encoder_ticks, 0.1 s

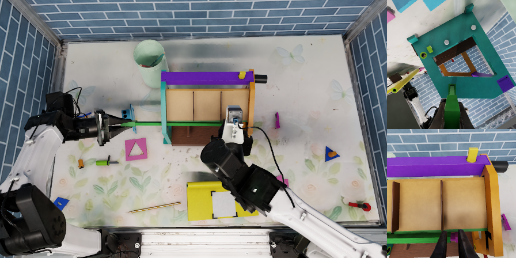R joints 52 88 65 -20 43 32, 343 -66 216, 87 -2 -50, -2 -100 0, 14. L joints 13 106 73 -54 65 -61, 364 233 157, 22 -88 -41, 87 -1 49, 14. Camera 154 18 868, 26 2 -97, -1 -100 -2
2638,3044,2782,1821,2539,2418,14,2201,3255,2880,1436,2792,1355,14

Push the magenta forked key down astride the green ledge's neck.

2638,3044,2782,1821,2539,2418,13,2191,3239,2868,1455,2791,1331,9
